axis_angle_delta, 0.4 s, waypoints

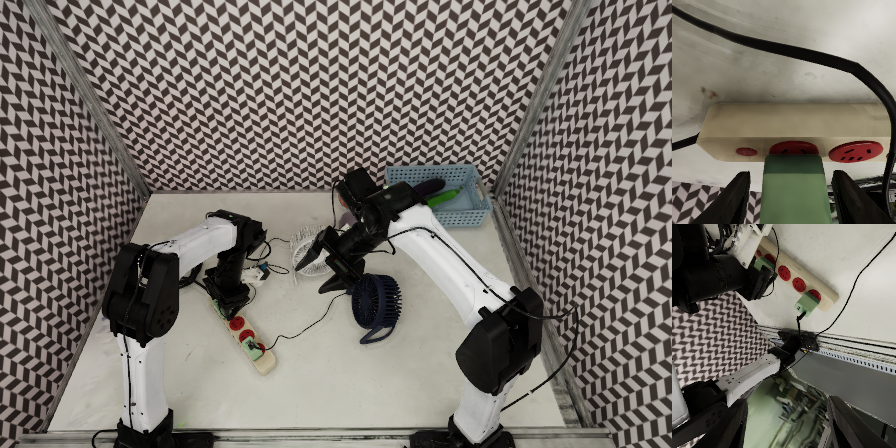R 255 -4 268, -20 71 -67, -42 -68 -60, 60. L 303 231 57, -27 31 -91, -76 -65 0, 61. Camera -115 -55 875, 64 1 -77, 0 -100 -1

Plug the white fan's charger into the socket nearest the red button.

right position: 0.0 0.0 0.0
left position: 1.0 -1.7 6.3; rotation: -0.33 -0.94 0.01 10.3; gripper: 6.2
